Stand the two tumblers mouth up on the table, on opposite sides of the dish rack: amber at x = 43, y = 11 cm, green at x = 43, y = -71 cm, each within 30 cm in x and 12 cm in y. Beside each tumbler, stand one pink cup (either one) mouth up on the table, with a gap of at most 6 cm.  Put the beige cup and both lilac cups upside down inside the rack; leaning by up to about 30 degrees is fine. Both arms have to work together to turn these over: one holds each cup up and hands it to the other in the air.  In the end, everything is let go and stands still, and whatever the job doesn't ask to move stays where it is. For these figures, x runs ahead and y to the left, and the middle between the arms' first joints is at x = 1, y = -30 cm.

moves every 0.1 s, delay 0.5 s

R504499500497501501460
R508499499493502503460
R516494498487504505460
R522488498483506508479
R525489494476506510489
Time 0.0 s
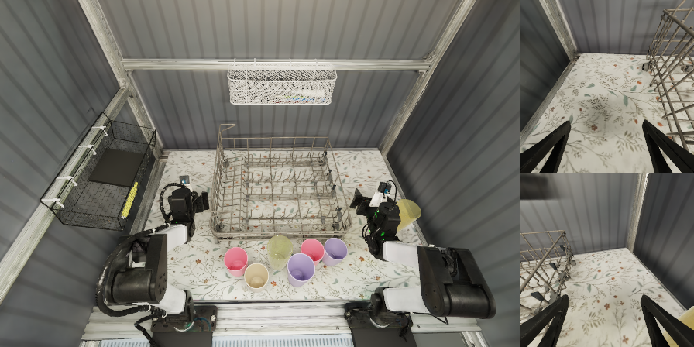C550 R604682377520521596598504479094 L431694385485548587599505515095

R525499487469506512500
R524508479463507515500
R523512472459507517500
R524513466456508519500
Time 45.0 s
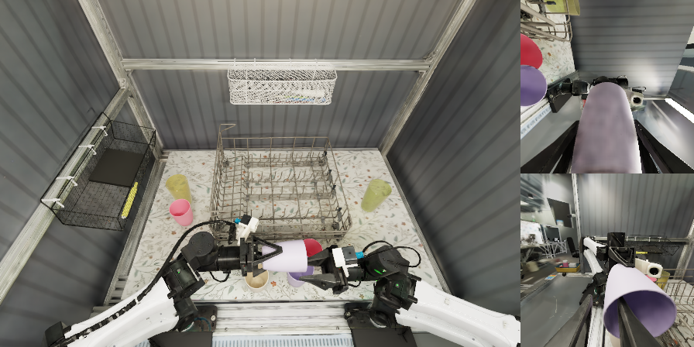C550 R523644294401486494494498600033 L513646304600500505500400500070

R537511501499499494500 L497500511501498507490
R528524498499497484500 L493499523502495516490
R514536497498494474500 L489495533503493522490
R502546498499493464500 L484496542503493530490
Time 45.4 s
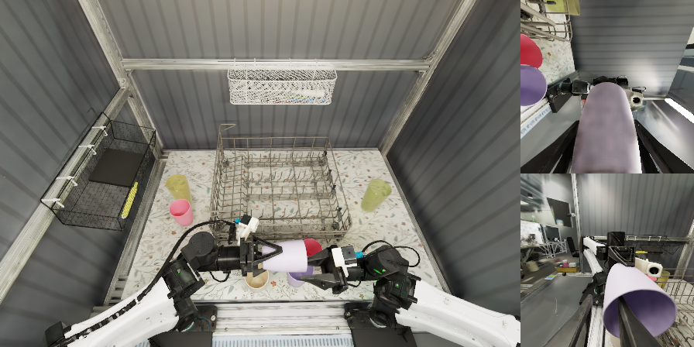C550 R524644295401486495495498600033 L513646304600500505500400500070

R498554501501493459500 L481505546501494537490
R500562506504493453500 L482514548499495542490
R506567509506493449500 L482520547497497544490
R514565509509490447500 L481527546496498546490
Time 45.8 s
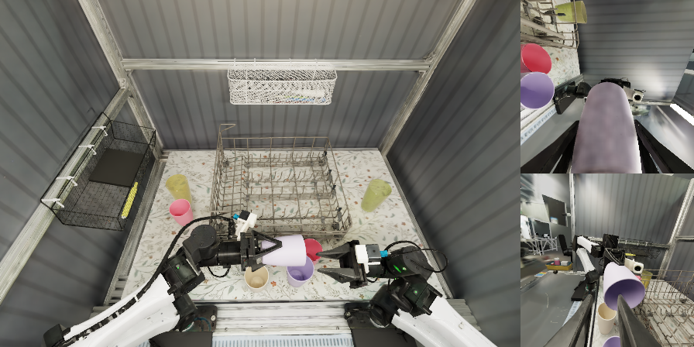C550 R535641298401485501503490599033 L512646308600506508506400501070

R522562508510487447500 L479528546496499547490
R529558509511485447500 L477539539494501549490
R534554509510484447500 L474549533492502551490
R538551511509482447500 L471558516489503552490
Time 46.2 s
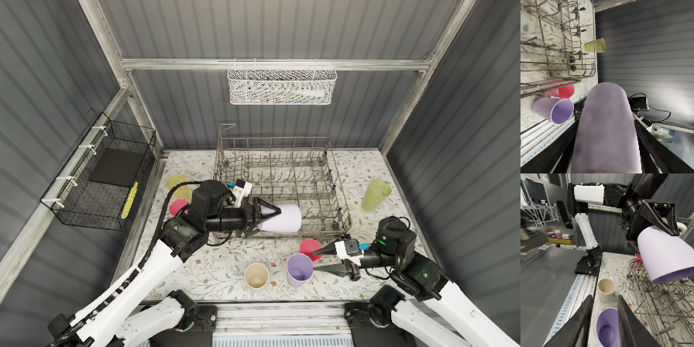C550 R534648301402518498495488599033 L510639328592532521533406499070

R541546513508482448500 L470561504486505553490
R540545512507483453500 L471555489485506548490
R538545509505485458500 L472546482486506543490
R533539502503489469500 L471534479488505534490
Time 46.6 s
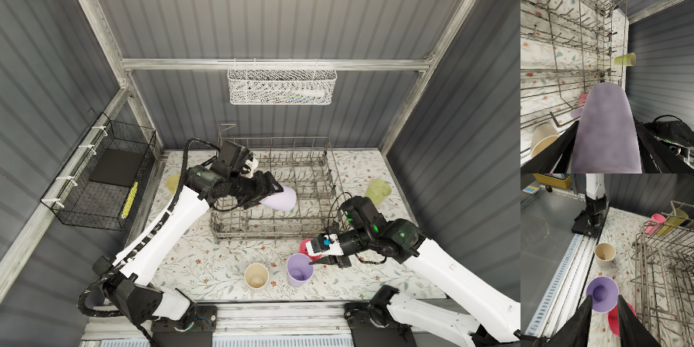C550 R534665309427568493478486597033 L509644350567570523572430502070

R527532499501492479500 L473522481490504528490
R521521495499495487500 L477511485493502519490
R517515491497497490500 L481505488494502514490
R513511491496498493500 L484503489495501510490
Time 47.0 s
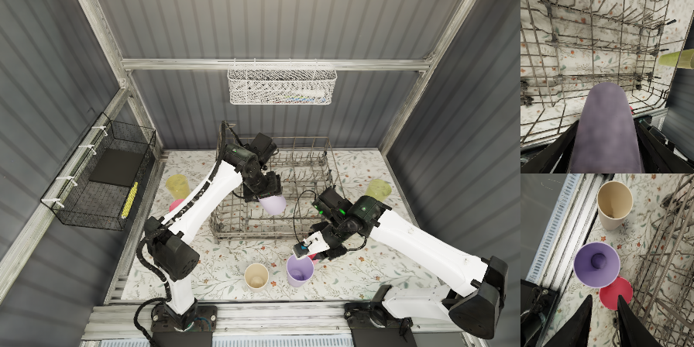C550 R540678316466594492459493591033 L507661356532594513595468503070

R512509490496498494500 L486502490495501508490
R511509489495498494500 L488503490495501508490
R512509488495498494500 L488503490495501507490
R511507489495499494500 L490503491496501506490
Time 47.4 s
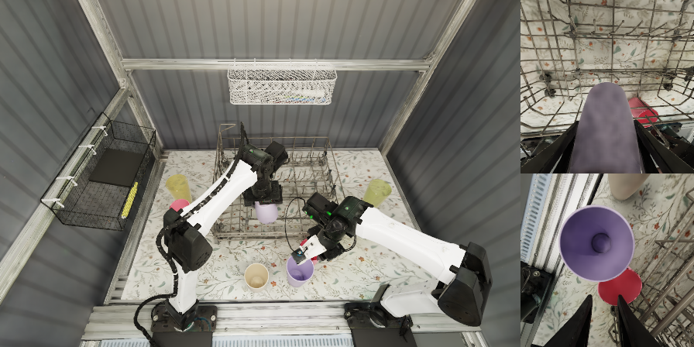C550 R544685319483598495452496588033 L505668354513599507599487502070

R508505491496499495500 L492502492497501505490
R505502494497499497500 L495502494497501503490
R503501496 L497501496
R502500498
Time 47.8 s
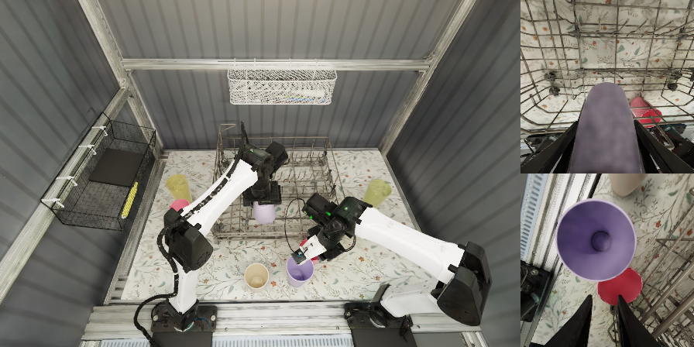C550 R545686319485599495451497587033 L503668354509599507600491502070

hold
hold
hold
hold
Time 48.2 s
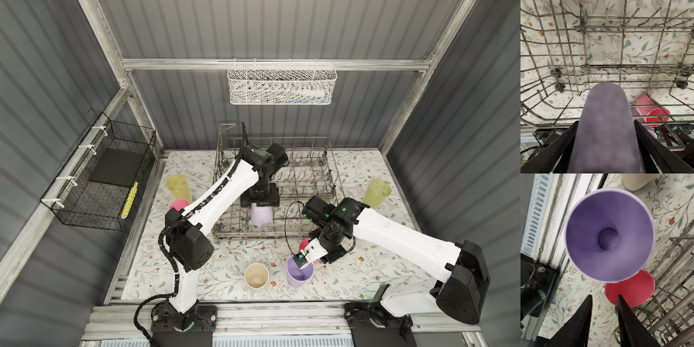C550 R547687317489599492450502587033 L501668352505600504600495501070

R498506500 L501508499498499502490
R497512499 L502516499497499504490
R496521500 L502527499496499504490
R493525502 L501534499497499504490
R492524504502501503500 L501538500498499502490
R491521506503501503500 L503537504
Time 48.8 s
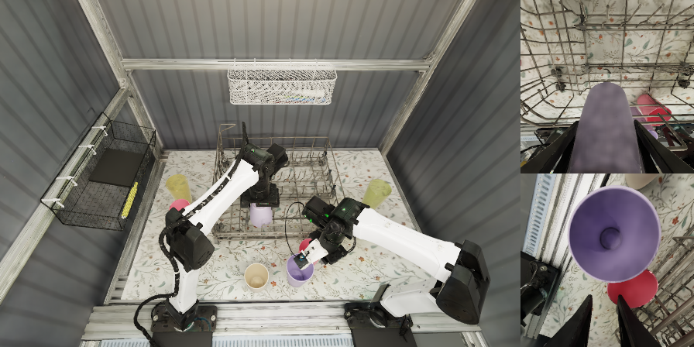C550 R548688316490599491450503587033 L501668352504600503600496501070

R491512507503501504500 L505535506504499498490
R491505507503501504500 L506532507505499497490
R492501506503501503500 L506527508506498496490
R493500504502501502500 L507521508507499496490
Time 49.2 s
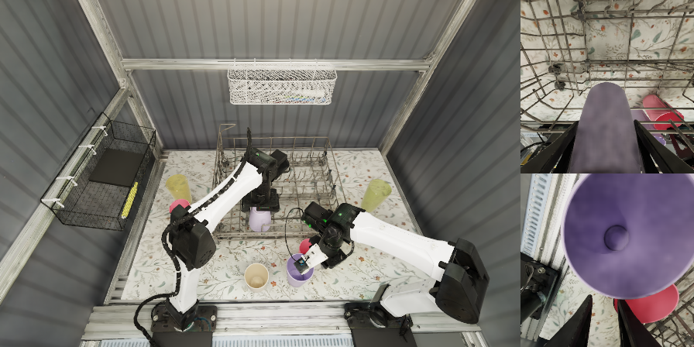C550 R549694315493599489450506586033 L500676350499600497600501500070

R495500503 L506515508506499496490
R495500503 L505511507506498496490
R496500503 L504504506505498496490
R497500502 L503501504505498497490
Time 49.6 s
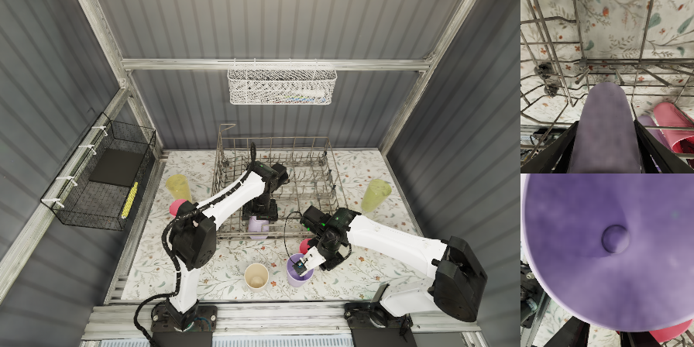C550 R548698315492599490449505586033 L499689349496600494600504500070

R498500502 L502498503504499498490
L502498503504499498490
L502498503504499498490
L502498503504499498490
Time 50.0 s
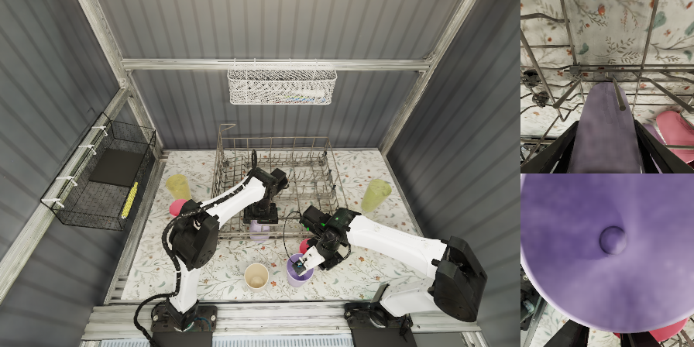C550 R548698316491599491449503586033 L500695350497600495600503500070

L502498503503499498490
L501498503503499498490
L501498502
L500497500
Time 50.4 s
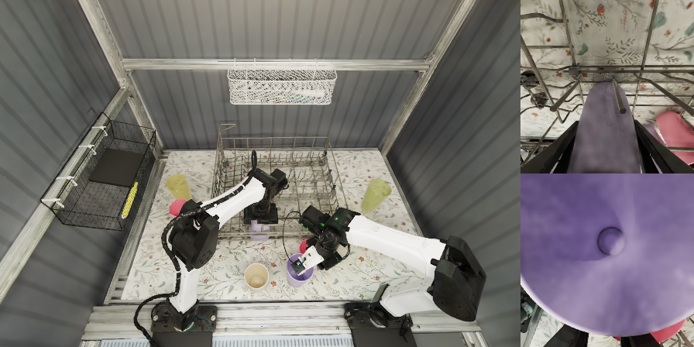C550 R547699316490599491450503586033 L500696350497600496600503500070

L500497499
L499497499
L499498498
L499498498
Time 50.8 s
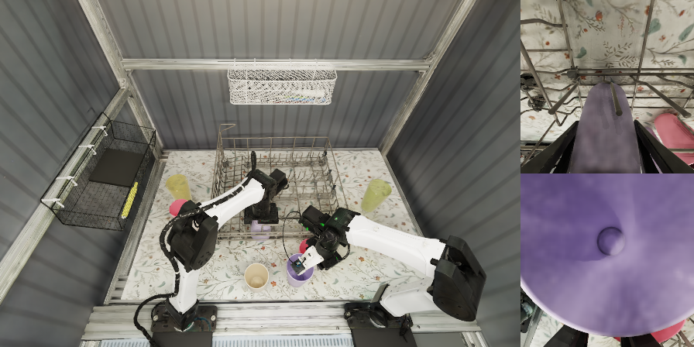C550 R547699316490599491450503587033 L501696351499600499600501501070

L499498498
L499499498
L499500498
L499500498
L499500498
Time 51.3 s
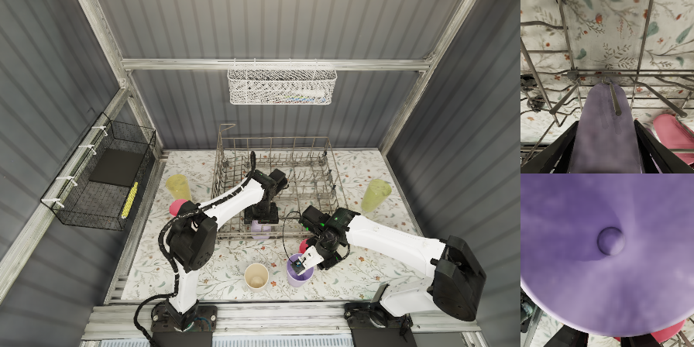C550 R547699316490599491450503587033 L501696351500600500600500501070

hold
hold
hold
hold
hold
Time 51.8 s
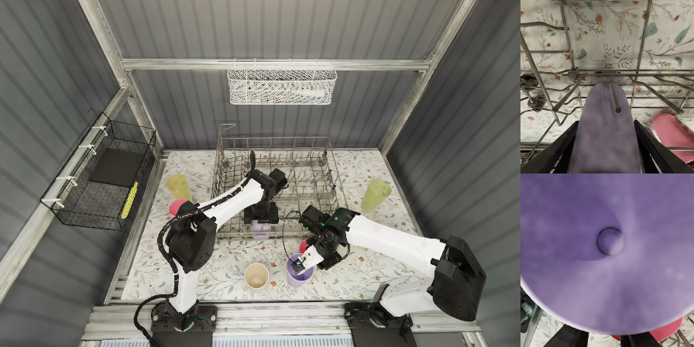C550 R547699316490599492450502587033 L501696351500600500600500501070

R501500499500500500466 L500500500500500500518
R501500499500500500466 L500500500500500500518
R501500499500500500487 L500500501500500500517
hold
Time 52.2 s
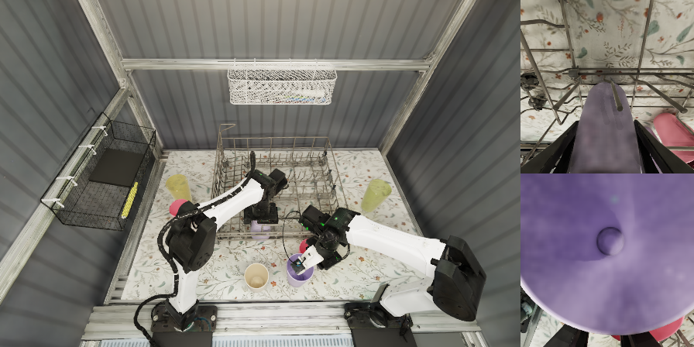C550 R547699316490599492450502587033 L501696351500600499600500501070

hold
hold
L501491501
L501481501
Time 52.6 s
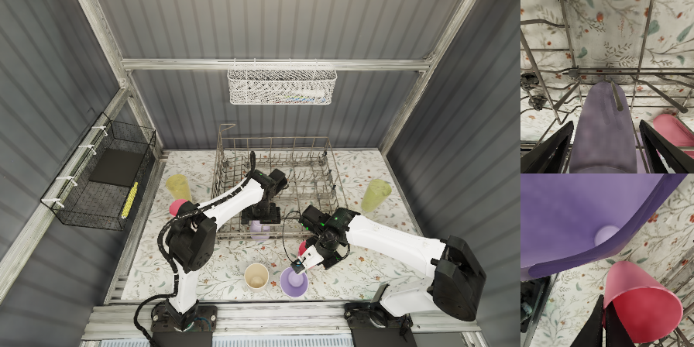C550 R547699316490599492450502587005 L501696351500600499600500501087

L501462501
L501449499
R504490499 L500440491501507499500
R507481499 L498439483501514499500
R516469497499502500496 L493451470500522500500
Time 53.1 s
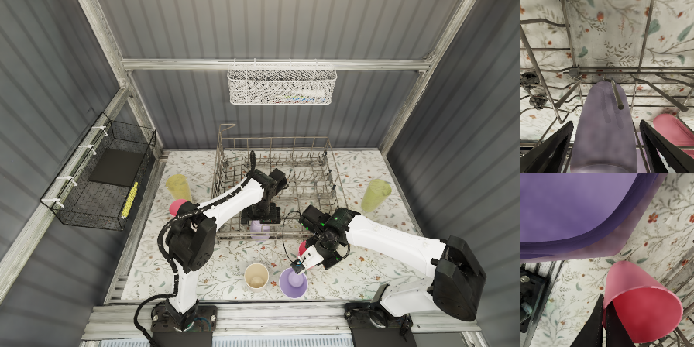C550 R547699316490599492450502587005 L501694351500600499600500501088

R522461496500504501496 L490457463501528499500
R541466489498514500496 L487474454501533501500
R557473481495521498496 L488489450501537502500
R569485484494531496496 L488512445499542506500
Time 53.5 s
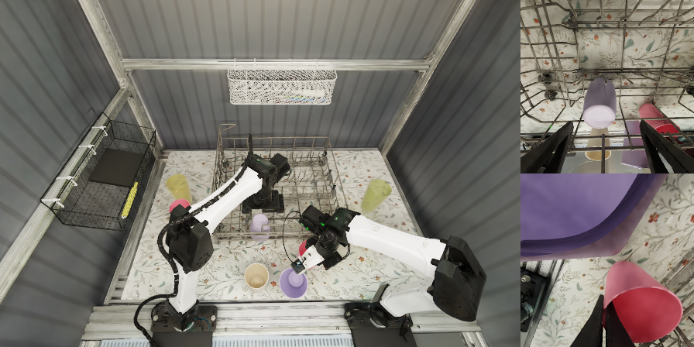C550 R547698316491599491450503587005 L503677353504600505600496499088

R574495489492537495496 L489527446499545508500
R568501509493541495496 L491538452500545508500
R560502528495540496496 L494542459502544507500
R553503548498537498496 L498544473503536504500
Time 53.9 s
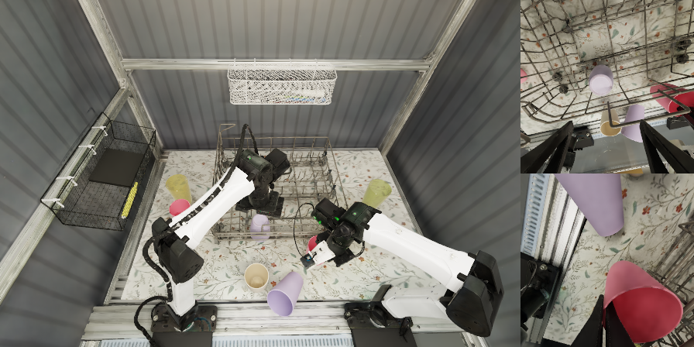C550 R555687316488599495458500591005 L500663341507599507596495473088

R551501563501535499496 L501545484503529503500
R550501574505534499496 L505539496503518500500
R551503578507534499496 L508533503503511499500
R547509570507532499496 L509519506503506497500
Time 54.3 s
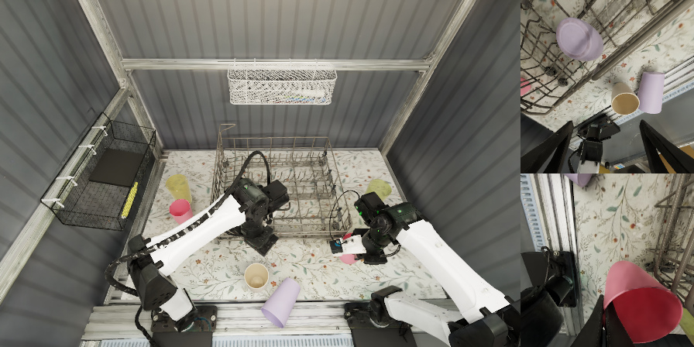C550 R578684316488599496502504600004 L494670320499600501575501434088

R543514563507530499496 L509510506503504496500
R530522546506522500496 L508505505502503497500
R521527535506516500496 L506504504501502498500
R512525522505510500496 L504504503
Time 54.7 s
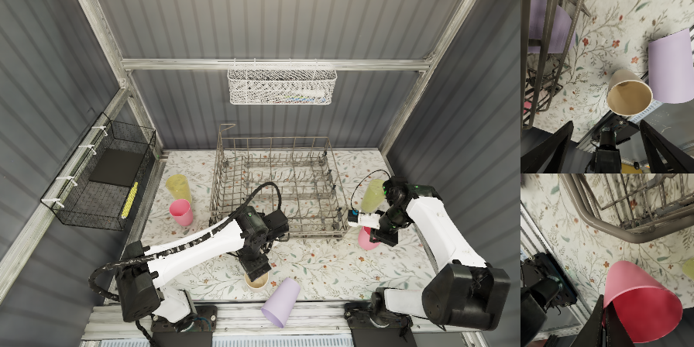C550 R595686333488599497542508590004 L490684312493600501554505416088

R506524514504506500496 L503504503
R503517510503504500496 L502504502
R503510508502503501496 L501503501
R502506507502503501496 L501503500
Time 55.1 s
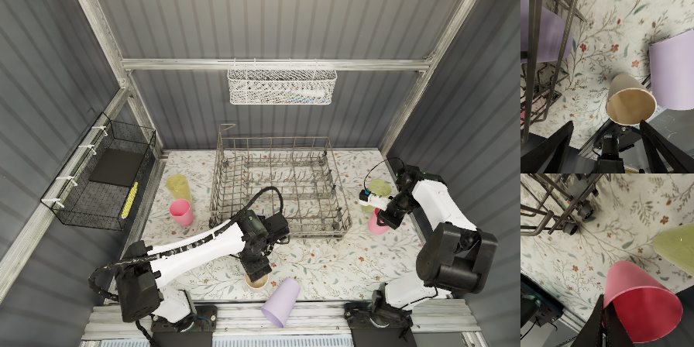C550 R608691349489599503565505576004 L492686313495600503552505415088

R502505506 L500502500
R502505505
R501505504
R501504502
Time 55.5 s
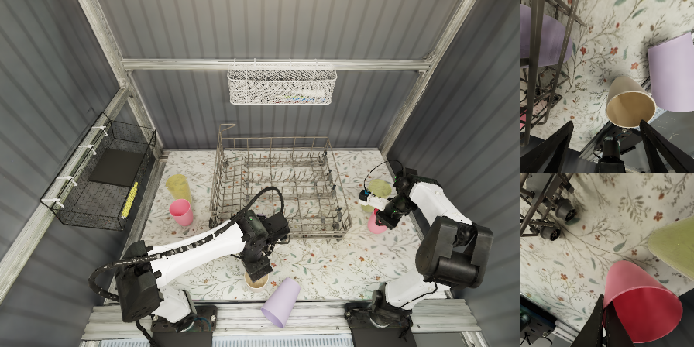C550 R609697352490599506569503573004 L493687314497600504551505414088

R500503501
hold
hold
hold
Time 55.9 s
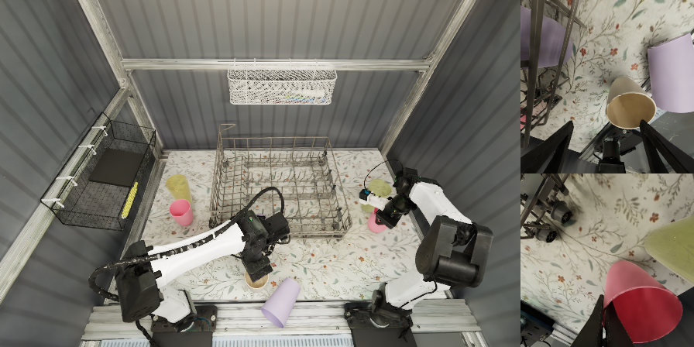C550 R610697353490599508570502572004 L493687314497600504551505414088

hold
hold
hold
R500500500499500500540 L499507501500500500460
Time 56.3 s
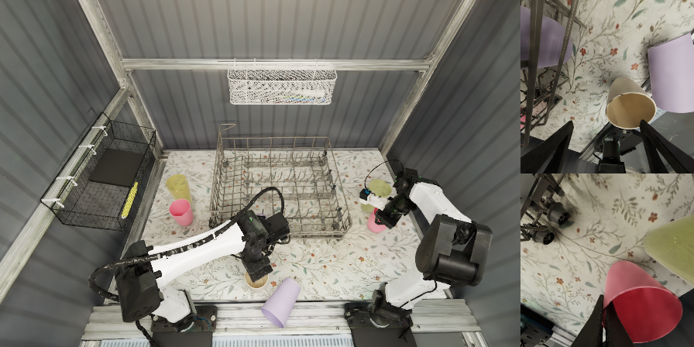C550 R610698353489599508571502571004 L493687314497600504551505414088

R500500500499500500540 L499514502500500500460
R500493500500500500540 L500522502500500500466
R500486500500500499540 L502525504501500499486
R500474500500500499540 L504524505502500498493
R500463501501499499525 L506521506502500497500
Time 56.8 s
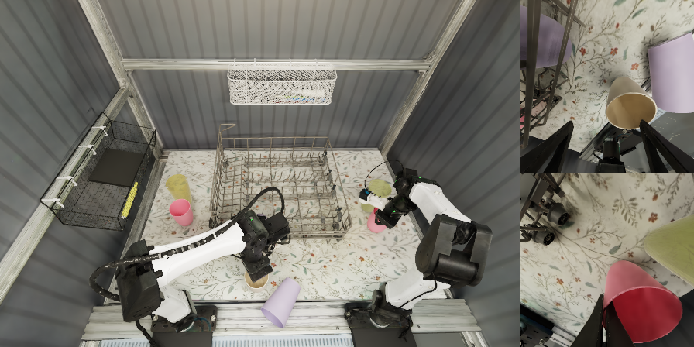C550 R610698353489599508571502571011 L493687314496600503551505414078

R500463500501499499509 L507511506502500496500
R499468496 L507504506502500496500
R498478493 L505500505502500497500
R498484494 L504499504
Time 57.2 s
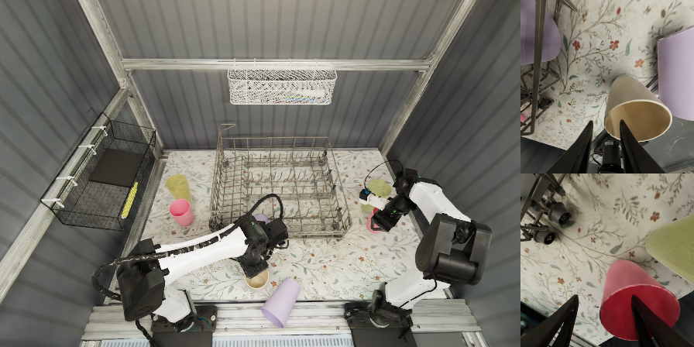C550 R610698353489599507571503571077 L491695313493600502550505414035

R498488495 L502499503
R499488498 L502499502
R500488499 L501499502
R500488500
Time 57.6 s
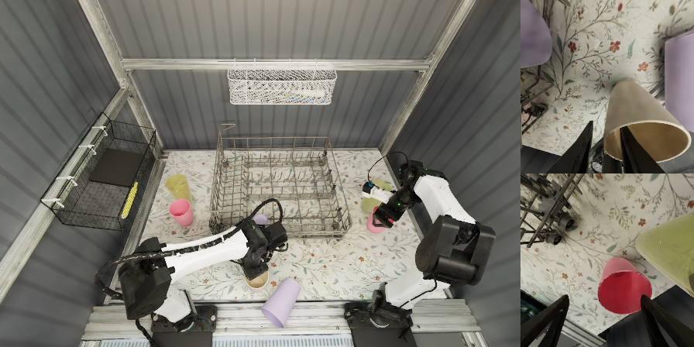C550 R610690355489599508571502571093 L492699313495600502550505413035

R500490500
R500494500
hold
hold
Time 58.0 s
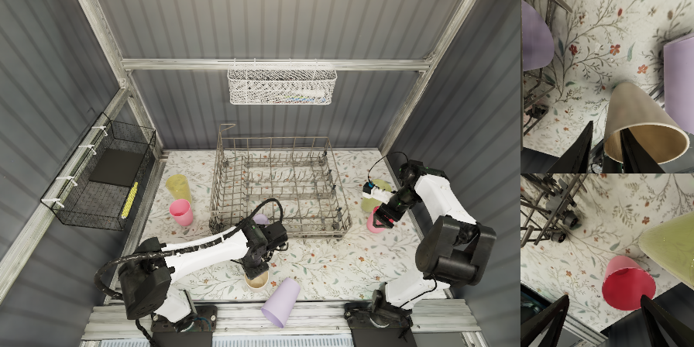C550 R610689353488599506571504571093 L492699314495600503550505413035

hold
hold
R494497498500502503500 L500499500500500500466
R486494494501503507500 L500499500500500500466
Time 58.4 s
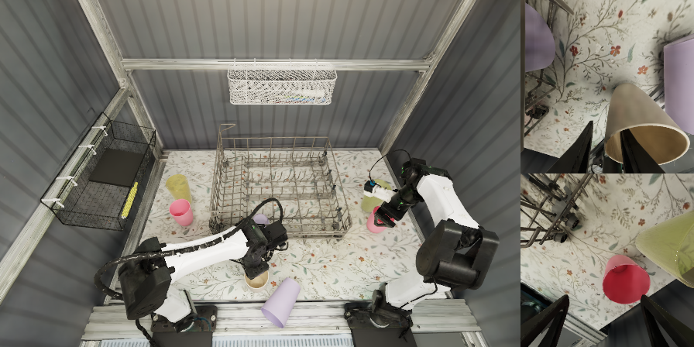C550 R610686353489599508571502571093 L492699314496600503550505414035

R468485487503507515500 L500499500500500500487
R450477480505511523500
R432470471505515532500
R420467466504517539500
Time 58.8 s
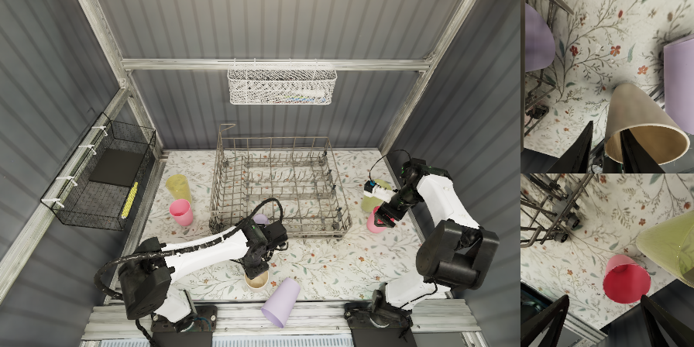C550 R610686353489599508571502571093 L492699314496600503550505414024

R416464465503517545500 L500489500
R415463466502517548500 L500478500
R416462467500515552500 L502457499500500494496
R417461469498513554500 L505440499500501487496
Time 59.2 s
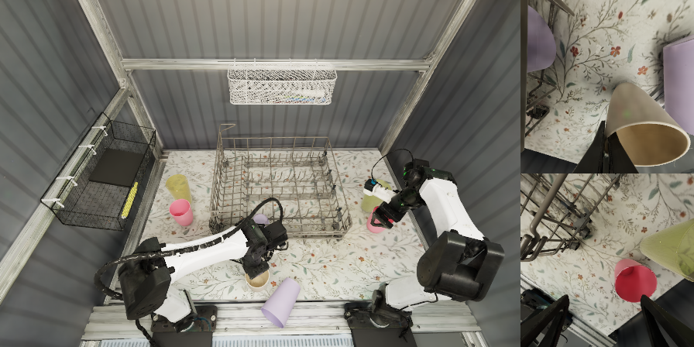C550 R602681350479597515574506567093 L492699314496600504550505414005

R425459472497509555500 L508431499499502473496
R433456475496506555500 L511428499497504463496
R446453478495502553500 L519435500495506456496
R455451480495498550500 L531440501494508452496
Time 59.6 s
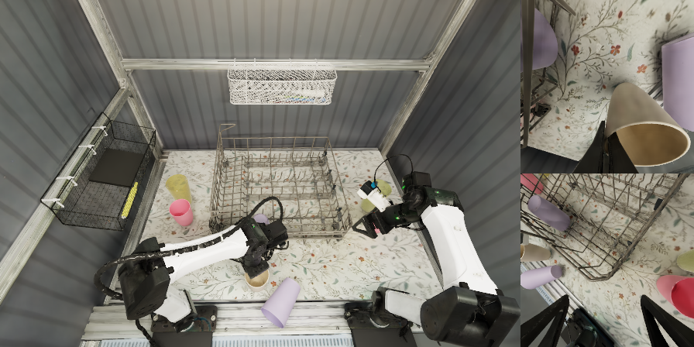C550 R579670338449581528577529557093 L493696314496600503550505414005

R465449481495494546500 L544444504494510448496
R471449480495491542500 L552442508496511444496
R478450481497491538500 L553439510498512442496
R483451480499491535500 L551435511498514442496
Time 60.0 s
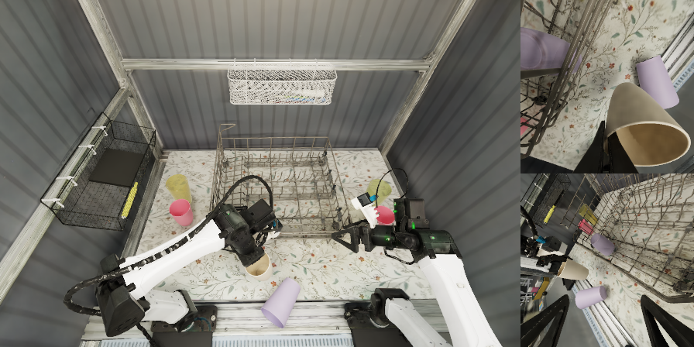C550 R559662327423553534563558552093 L494679317517598506552497415005

R489457485500494529500 L544434511500514446496
R495463489502496523500 L537434510501515451496
R499470496503500516500 L528444506501514461496
R502479499504501511500 L520452503502513469496
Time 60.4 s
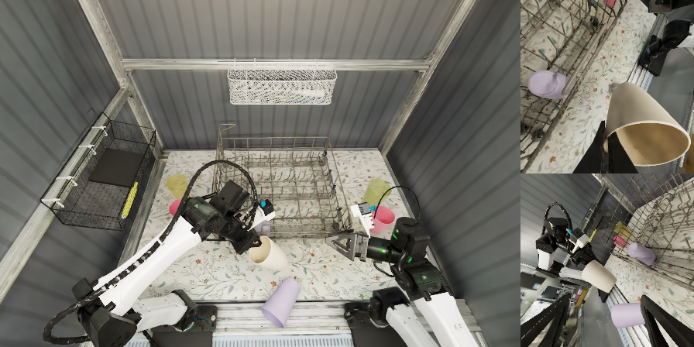C550 R545652317405512530526583549093 L501663320561579499542466416005

R502486500504502507500 L514465500502511479496
R502492501503502505500 L509476498502508486496
R501495502503502504500 L506483497502506491496
R501497502503502504500 L504488498502505493496
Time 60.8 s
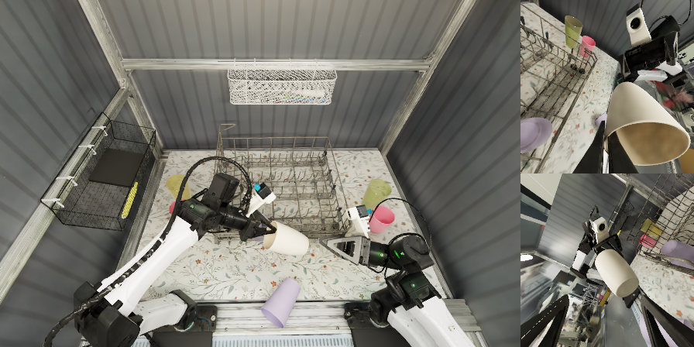C550 R541644312403490520500589546093 L511651325589544493518449416005

R500497502503501503500 L504490498502505494496
R500496501503501502500 L503491498502504495496
R500496500 L503493499502503496496
L502496499501502497496
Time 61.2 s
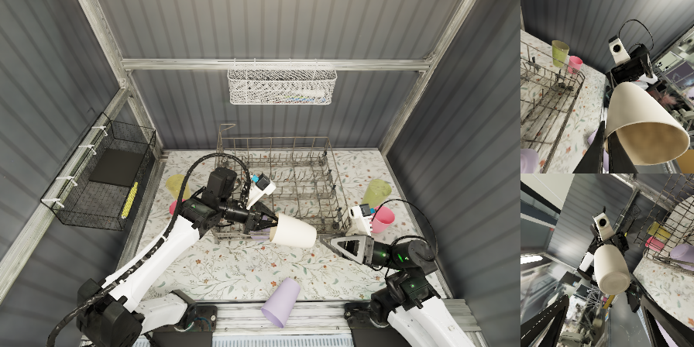C550 R541640311403484520496588547093 L514643326595528487504447416005

L501498500
hold
R500502500
hold
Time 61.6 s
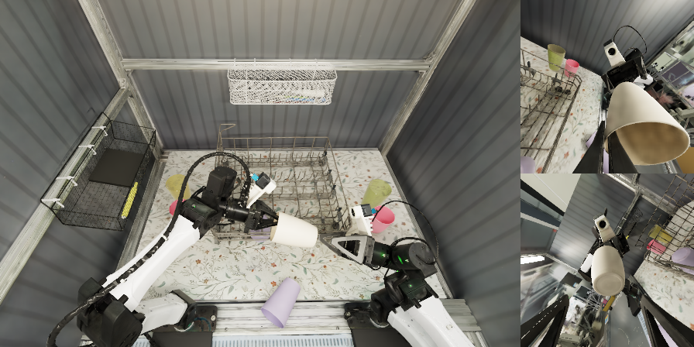C550 R541640312404481521494587549093 L515642326596525485501447415005

hold
hold
R494500501
R489498501
